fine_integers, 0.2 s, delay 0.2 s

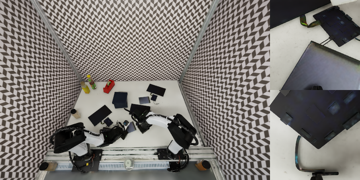R 172 -119 20, -1 -2 -100, 58 -82 1, 0. L 187 23 17, 60 -54 -58, -68 -74 -2, 0. Camera -112 -53 880, 64 1 -77, -1 -100 -2
17222,-11852,1962,29807,9510,-230,0,18659,2307,1710,23673,-9358,12231,0

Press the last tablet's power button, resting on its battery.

21613,-13922,7568,30353,7869,-77,0,21139,662,8132,24167,-8973,11988,0
